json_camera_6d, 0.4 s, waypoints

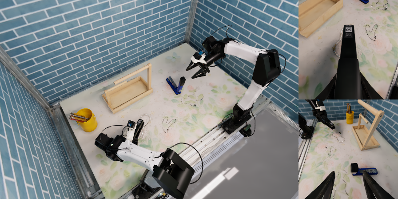R 236 -150 993, -79 57 24, -39 -76 52, 60. L -83 201 876, 26 -8 96, 94 25 -24, 37. Camera 934, 0 -58 -81
{"right": {"position": [0.236, -0.150, 0.993], "rotation": [-0.477, -0.316, -0.820, -0.391, -0.759, 0.521], "gripper": 0.060}, "left": {"position": [-0.083, 0.201, 0.876], "rotation": [0.222, -0.965, -0.139, 0.939, 0.249, -0.236], "gripper": 0.037}}

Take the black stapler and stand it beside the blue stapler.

{"right": {"position": [0.218, -0.098, 0.938], "rotation": [-0.446, -0.301, -0.843, -0.485, -0.710, 0.511], "gripper": 0.062}, "left": {"position": [0.016, 0.100, 0.879], "rotation": [0.442, -0.869, -0.224, 0.787, 0.495, -0.368], "gripper": 0.000}}
